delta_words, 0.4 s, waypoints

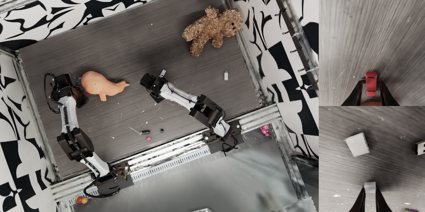R 9 1376 130, 5 100 -4, 75 -1 66, 14. L -401 1373 114, 5 100 3, -65 1 76, 28. Camera 1389, 0 100 5, 100 0 0

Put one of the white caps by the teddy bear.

R right 8 up 20 near 5 tipnear 1 tipright 2 close 7 L up 21 open 1
